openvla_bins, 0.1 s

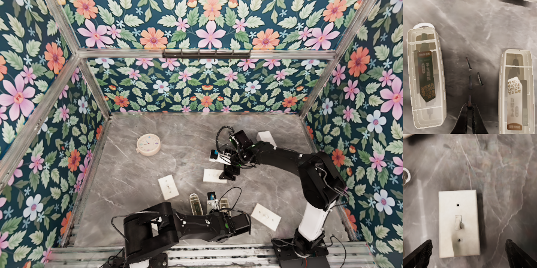R 95 157 957, -52 43 73, 14 -81 58, 88. L 45 345 862, -8 12 99, 99 -11 9, 5. Camera 923, 2 -61 -79

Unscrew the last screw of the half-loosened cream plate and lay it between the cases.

128 128 128 128 128 128 242 128 128 128 128 128 128 0
